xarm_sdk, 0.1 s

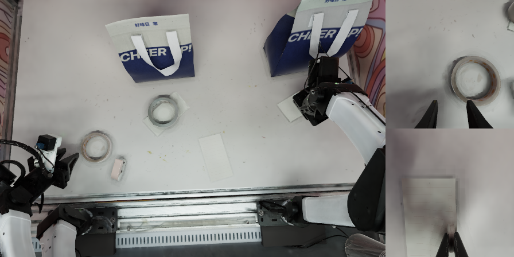R 302 -387 29, 11 -29 -95, -88 -48 4, 8. L 191 332 64, 62 -28 -73, -38 -92 2, 39. Camera 128 -26 773, 17 0 -99, -4 -100 -1
right.set_servo_cartesian([301.9, -387.2, 29.0, 177.5, -17.9, -60.7])
right.set_gripper_position(75)
left.set_servo_cartesian([191.2, 332.3, 63.7, 178.2, -42.7, -21.3])
left.set_gripper_position(355)

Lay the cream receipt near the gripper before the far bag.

right.set_servo_cartesian([313.9, -388.4, 30.6, 179.9, -19.2, -60.5])
right.set_gripper_position(197)
left.set_servo_cartesian([196.8, 330.5, 75.2, 180.2, -45.6, -25.7])
left.set_gripper_position(365)
